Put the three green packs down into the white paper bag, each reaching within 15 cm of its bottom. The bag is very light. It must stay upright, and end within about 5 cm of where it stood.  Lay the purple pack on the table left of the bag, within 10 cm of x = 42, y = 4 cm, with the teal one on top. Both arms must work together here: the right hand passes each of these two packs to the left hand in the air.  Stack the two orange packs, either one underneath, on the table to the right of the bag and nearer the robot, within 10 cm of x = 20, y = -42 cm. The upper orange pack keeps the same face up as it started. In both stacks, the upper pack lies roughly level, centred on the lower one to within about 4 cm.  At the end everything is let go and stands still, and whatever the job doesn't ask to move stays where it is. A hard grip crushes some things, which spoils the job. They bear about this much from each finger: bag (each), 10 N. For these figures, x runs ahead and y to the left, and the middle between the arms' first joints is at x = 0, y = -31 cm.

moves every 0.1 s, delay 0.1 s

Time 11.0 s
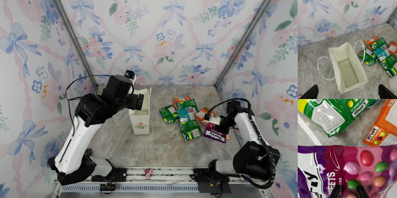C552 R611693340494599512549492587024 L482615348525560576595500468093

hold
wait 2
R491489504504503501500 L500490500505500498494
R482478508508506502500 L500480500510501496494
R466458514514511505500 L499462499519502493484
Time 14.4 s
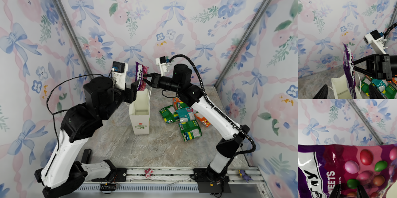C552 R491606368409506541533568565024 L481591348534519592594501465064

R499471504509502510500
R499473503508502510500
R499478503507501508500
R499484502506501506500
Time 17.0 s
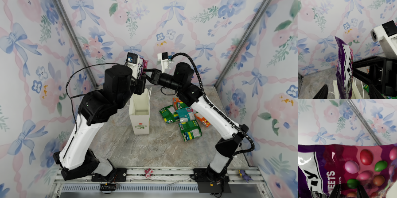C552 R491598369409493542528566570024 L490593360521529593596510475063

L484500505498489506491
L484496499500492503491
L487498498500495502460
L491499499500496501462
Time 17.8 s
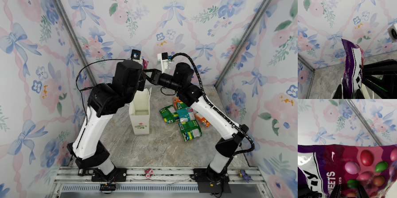C552 R491598369409494542528566570024 L486592362509531594598515485020

L501500498500501500507
hold
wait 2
R501500500501500500514
R502500500501500500514
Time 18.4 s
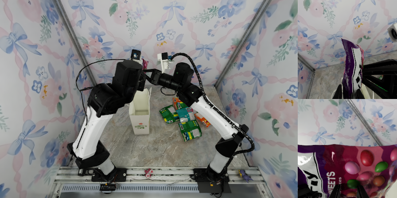C552 R491598369409494542528566570027 L486593362509532594598515485020

R514506494499503496509 L502499499
R526511489497506492500 L502497501
R547521480495510486506 L490494505501498491500
R562530474492513480506 L476492509501494485500
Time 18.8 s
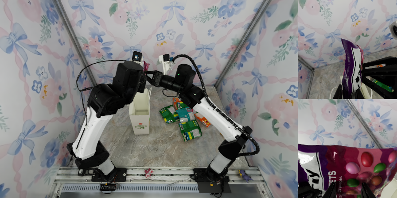C552 R496601366411499545534565568040 L488595360514535593597515480019

R569546476490515476500 L452489516501487474500
R569559482488516473500 L435484518501483464500
R561580490485515470500 L427480519502481456500
R555594497483514468500 L430479519503482453500
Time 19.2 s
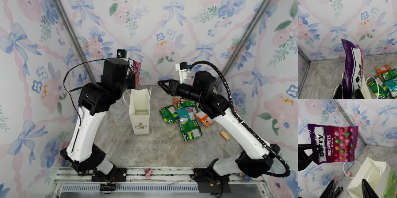C552 R518610357421519558556559558043 L469595366507537593599489497019

R552600499481513468500 L439485520503484452500
R554597497481512469500 L446492521502486451500
R555590493482510471500 L454501519502487451500
R557585490482508472500 L458504517503486451500
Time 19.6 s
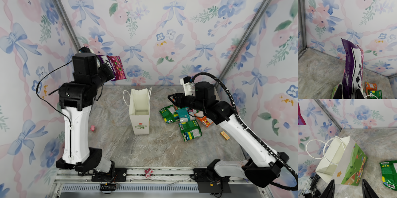C552 R534638358439550561579547540043 L446597373503539592583447519019

R556583489481507472500 L462520514504486457500
R556584488480506473500 L462530513506485463500
R555584486478504474500 L471544509506486470500
R556584484477503474500 L479545509509486476500
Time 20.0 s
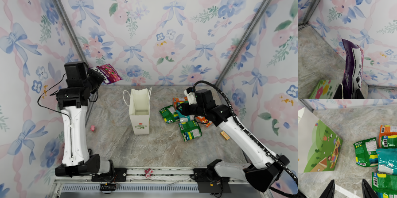C552 R548659357457570556590533529043 L436614375504546589555425536019

R555582483476501476500 L486546509510486480500
R554584483474500476500 L486546509511485482500
R549580483474499479500 L484545510511484483500
R543571482475498482500 L482547510511483484500
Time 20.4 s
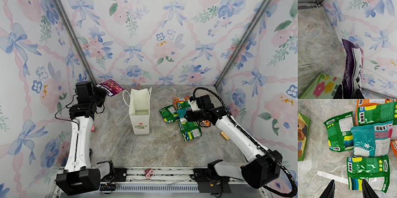C552 R565682355477587543597516520043 L435642374506550586532417546019

R533553483480497487500 L481548511510482484500
R525541483483497490500 L480549511509482484500
R515526484487498494500 L480548511511483487500
R509518485489499496500 L481547512512484489500
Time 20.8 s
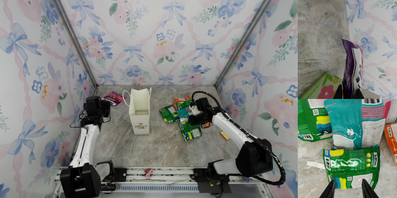C552 R575696354487595529598507520043 L434669373505554584511416553019

R505513485491499497500 L481546513515487494500
R505512485491500498500 L481544515517490498500
R505512485491501498500 L482543516520492501500
R504512485491501498500 L482539517522493502500
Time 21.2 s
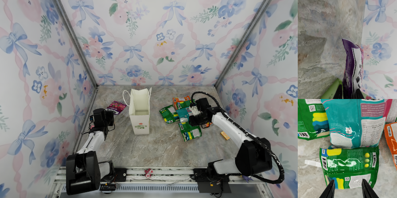C552 R576697354488595528597505522043 L434696372503554584499416554019

R504511486491501499500 L482524518522493503500
R503508488493501499500 L482508520523494504500
R502504492495501500500 L482491521523494505500
R500502495 L483493517518494504500
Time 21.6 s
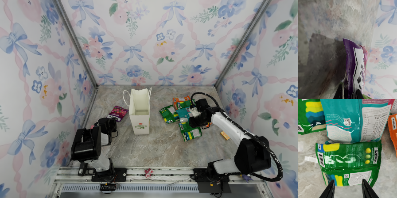C552 R577699351490597522598505521043 L434716373502547588498412547019

R500500498 L484493511514494503500
L484494508510494503500
L485493506508494502500
R498499501 L485492505506494502500
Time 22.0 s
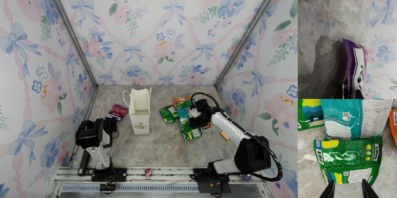C552 R577700350491597520598505520043 L433717375502541591499409541019

R498499501 L485492504506494502500
R498499501 L486492503505495502500
R499499501 L486493503504495502500
L486494502504494502500
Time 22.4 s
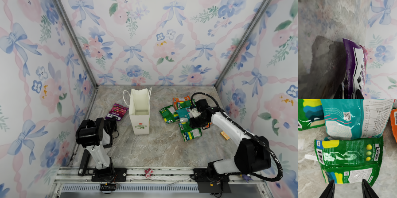C552 R577700350490597520598506520043 L433717375501538592499408538019

L488495502503495501500
L492497501502497501500
L495498501
L498499500
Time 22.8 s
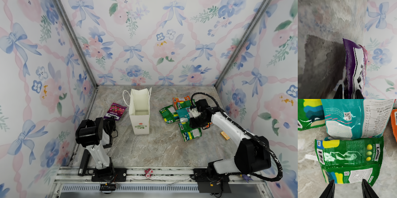C552 R577700350490597520598506521043 L430715376497536593498407536019

hold
hold
hold
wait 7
R500510503501501499500 L500498500500500500526
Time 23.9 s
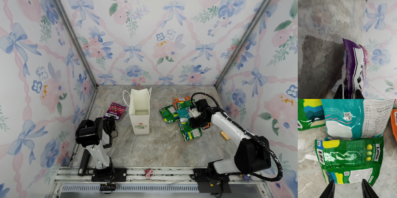C552 R577700350490597520598506520043 L430715376497536593498407536019

R500521504500501498500 L500495500500500500526
R500529504 L500494498499500500524
R501532502 L501493496499500500511
R501526504 L501496488497500500506
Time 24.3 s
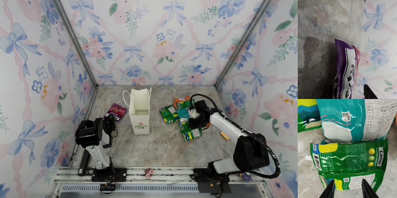C552 R577706351490598519598506519043 L430713376497533594499406533054

R500521505 L501502480495500499500
R500521505 L502505467492500499500
R500523503 L502505460491500499500
R500525502 L504492456488506507500
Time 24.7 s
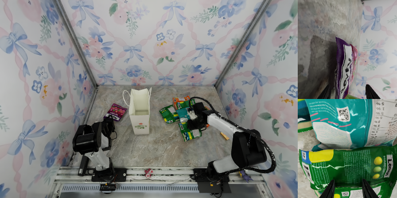C552 R576712352490597520598506519043 L429710368495535594498406535054

R500527502 L505483455484512515500
R501521500 L508473459480518523500
R501516499 L512481460471522528500
R501512496499500498479 L514483472464525531500
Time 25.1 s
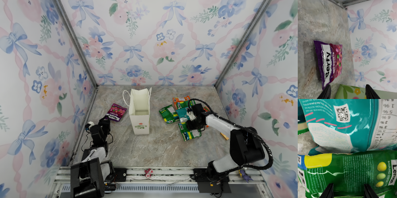C552 R576715354490597522598506519043 L428693360494530595516406530054

R502509495498500498479 L514474478462526535500
R501507493498500498488 L515464483464528537508
R501506491497499498500 L515458486466529539508
R502497489497499498500 L514471485468525535505
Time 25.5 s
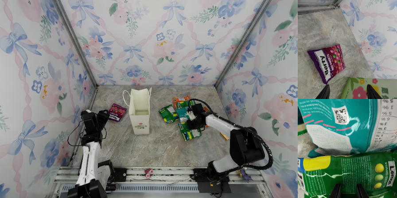C552 R576715355490597524598505519024 L429674361499547588553426541060

R503487487497500498500 L510485483469521531500
R503466486497499498500 L506498481473516524500
R503446487497499498500 L504497481479512519500
R502436491 L503503482484508512500
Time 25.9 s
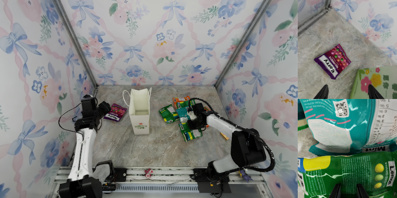C552 R577710353491597521598505518024 L432662363499563578579453539062

R502434493 L503507483488505507500
R503458488 L502508485491503504500
R504481485496499498500 L503506488493502502500
R504496485495499498500 L503504490494502502500
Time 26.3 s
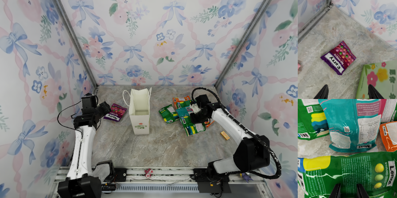C552 R576693354491597523598505518024 L432663361497569573584462539062

R502497489497499498500 L503503491495501501500
R501496494 L503502492496501501500
R501495496 L502501494
R501495497 L501500496
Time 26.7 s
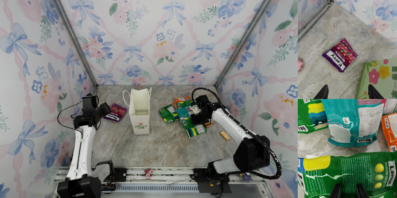C552 R577693351491598519598505518024 L432664359497571570585464539062

R501494499 L501499498
R500495501
R500496502
R500498502
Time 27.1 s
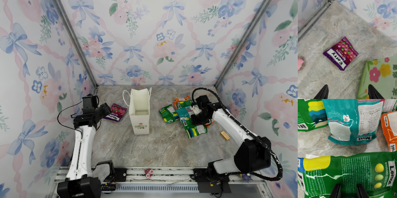C552 R577692351492598520598504519024 L432664358497572569585465540062

hold
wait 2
R494486504504501503500 L500485501503502501500
R489473507507501506500 L501472501506505502500
R478450511512501512500 L502449502510509505500
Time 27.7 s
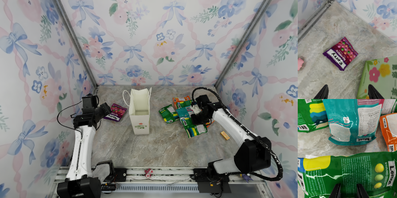C552 R577690351492597521598504519024 L432662359497571570585465539062

R471434514515502517500 L505436501512513507500
R465424513516502522500 L505427500513515508500
R464421511515501524500 L506427501512516508500
R464420508513500525500 L511433501511517509500
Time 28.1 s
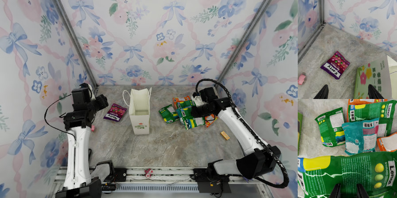C552 R568665358476588542596516521024 L433633359500555584592468521062

R465419506512498526500 L516437500510519509500
R465418504512496527500 L530444494511520510500
R465419504511495527500 L542448491512520510500
R464420504509493527500 L557460486512519510500
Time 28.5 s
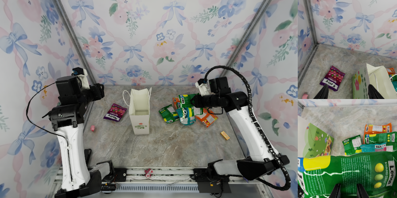C552 R560640359459573555591532526024 L438612359508542590597475503062

R463421507508491528500 L564467484512518510500
R462422508507489528500 L563472483513514510500
R461422507507487528500 L559469483515510510500
R449428509508485529500 L549468488516505508500
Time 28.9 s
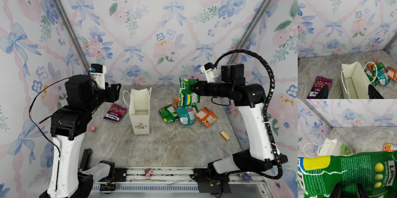C552 R552613360439552560579549538024 L464601351531533589595486472062

R438435510508483530500 L539468493516501507500
R421455514508481529500 L525475502513497505500
R412465521510481529500 L517480506511496504500
R406476525512482529500 L508488510507495503500
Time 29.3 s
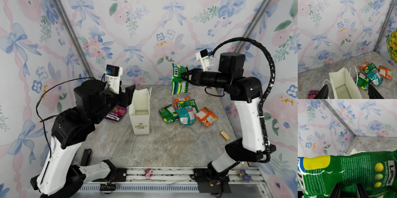C552 R530597361418528550555565553024 L479591343539521590592497461062

R405479528514483529500 L504494510504495502500
R416484527513489524500 L501495508503496500500
R427486523512493519500 L502497508502497500500
R448487516511498514500 L501496506502498499500
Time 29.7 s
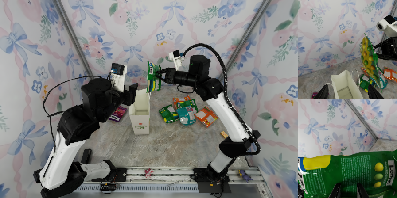C552 R504600366408514538536570562024 L481591345535521591593501464062

R464486513510501511500 L502496505
R482480511509502510500 L503497505
R493476510509503510500 L503499504
R498476508508502509500 L503500503
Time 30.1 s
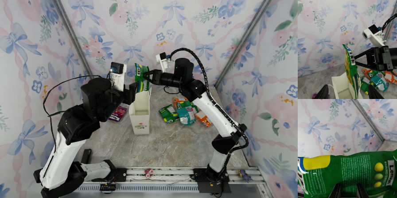C552 R492602368407510536532570564024 L481590346534519592594500465062

R498480507507501508500 L501501501
R498482506506501507500
R498482506506501507500
R498484506506501507500
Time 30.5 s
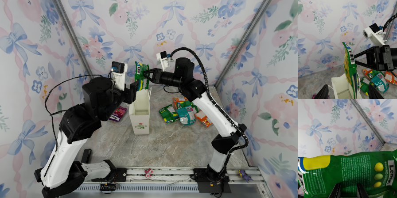C552 R492601369407507537531569565024 L481590346534519592594500465062

R498488505505501505500
R498491504504500504500
R499495503502500502500
R500497502
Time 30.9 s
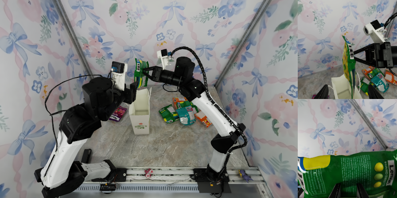C552 R491598370407501538528568567024 L481590346534519592594500465062

R500498499
R501498498
R501498498
R501499499
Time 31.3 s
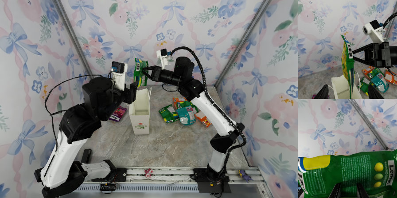C552 R491597371407500538528568568024 L481590346534519592594500465062

R501499498
R501500498
hold
hold
L501502500
L501502500
L501502501
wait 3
L505503512496502500500
L509505523491503501500
L513505532488504501500
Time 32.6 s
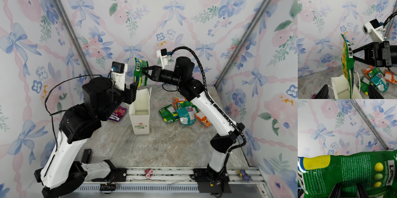C552 R491597370407500537527568568024 L481590348535520592594500465062

L517507535486505500500
L516513526486506501500
L512513516487505500500
R501498499 L504505502492504499492
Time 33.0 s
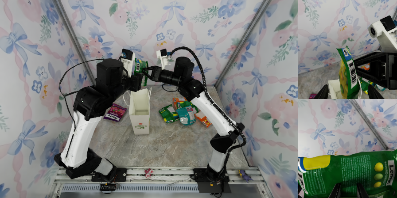C552 R491598371407501537528568568024 L486592361536532588593498463062

R501498499 L499501497496502498492
R501498499 L498503496497500499460
R501498499 L498502498498500499462
R501498499 L498501498499499499479
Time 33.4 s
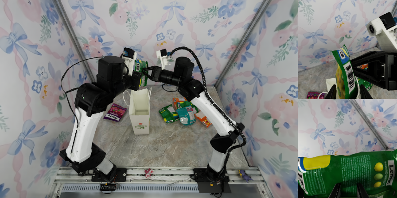C552 R491598371407501537528568568024 L487593361538535586592497461030

R500497500 L501501497498501498495
R500497500 L502501497
R500496500 L501500497
R500496500 L502500497499502499506
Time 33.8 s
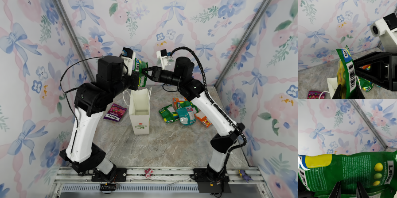C552 R491598370407502537528569567024 L486593361537535586593496462021

R500496500 L502500497
R501496501 L502500498
R501496501 L503500498
R502496501502501501514 L502500498
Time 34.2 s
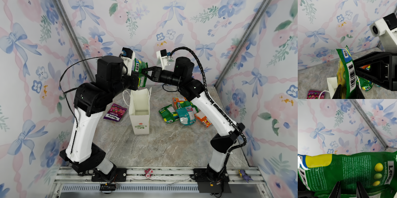C552 R491598370407502537528569567024 L486593361537536586592495462021

R503496500502501501514
R514502495500502497509
R525511490498503492500 L500494502503499500500
R543530485494506484506 L497491504506492500500
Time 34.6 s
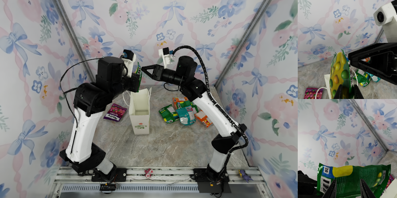C552 R494594369408498538527567570037 L487595359540540583591493459018

R557548484490509477506 L496491504507485500500
R560572491486510471500 L494492503509475501500
R558590498484511468500 L488491503511466501500
R549610509481511466500 L481488504512463500500
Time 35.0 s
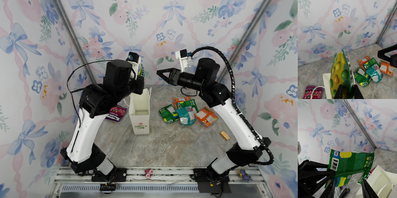C552 R513594361412508547541561567043 L492597358534540585593496464018

R543622516479510465500 L474486506512462500500
R541623517480510466500 L474502508504469500500
R543619515481510467500 L478520508494477501500
R546612510483510468500 L482541503483485502500
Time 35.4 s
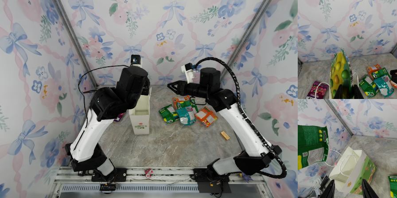C552 R528620365425537555565554553043 L490596357513535593599497487018

R548604507484509469500 L484554499477490502500
R550602506485509470500 L486564498472494502500
R551603505484509470500 L488570499469496502500
R552604503484510470500 L493573501468498501500
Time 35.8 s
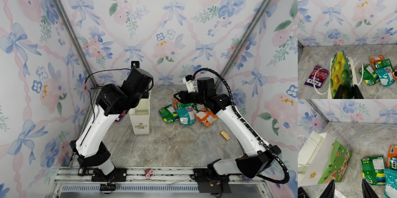C552 R543645370444559559583538540043 L488610357508554584600494495018

R552601502484510470500 L497575503467499500500
R552599503485510471500 L500573507469500499500
R552597505485510471500 L501569510472501499500
R548594505485509473500 L503565511478501499500
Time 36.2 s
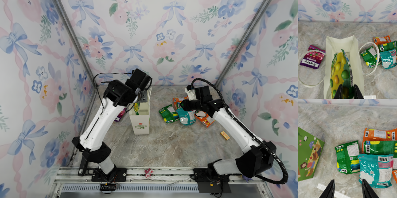C552 R558669372468575558594518528043 L487631359509578562600491498018

R544589502485508475500 L504560513484500498500
R535573497487506480500 L506557512491500499500
R529559495488505484500 L504553512498499498500
R519544492489503489500 L501547511503498499500
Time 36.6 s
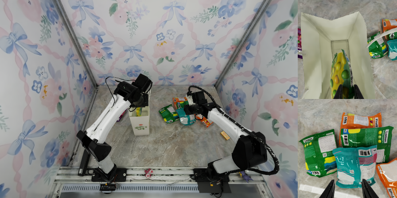C552 R569688376490582556598500519043 L490657362510590542599489499018

R513537489489502492500 L498539513506498499500
R510535485488501494500 L496535517507497499500
R508536483487500495500 L495538518507497499500
R508537482486500495500 L494537516506497501500
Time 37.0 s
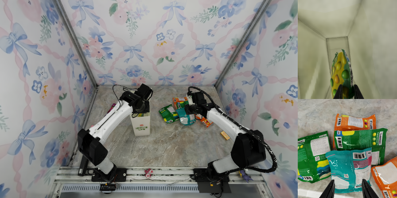C552 R571688378493581558598496517043 L491671363511590542599488499018

R508537481486500495500 L494533514506498501500
R507532483487500496500 L494520513507498501500
R505521486491500497500 L493514512506499501500
R503509491495500499500 L491506509505499502500
